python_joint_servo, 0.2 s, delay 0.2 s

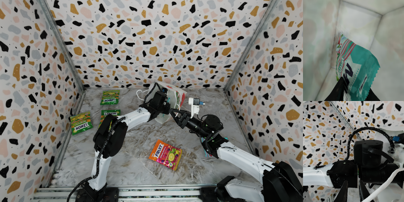R joints 28 70 34 42 -25 44, 304 -54 309, 58 81 10, 65 -39 -65, 19. L joints -38 121 91 -7 -1 -17, 470 -55 141, 64 -47 -60, -43 -87 23, 25. Camera -126 62 895, 64 -2 -76, -1 -100 2
right.servo_j([0.497, 1.218, 0.593, 0.733, -0.445, 0.763])
right.gripper.move(0.019)
left.servo_j([-0.662, 2.117, 1.587, -0.120, -0.025, -0.301])
left.gripper.move(0.025)

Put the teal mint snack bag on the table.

right.servo_j([0.496, 1.222, 0.594, 0.734, -0.442, 0.792])
right.gripper.move(0.016)
left.servo_j([-0.663, 2.110, 1.584, -0.112, -0.031, -0.298])
left.gripper.move(0.016)
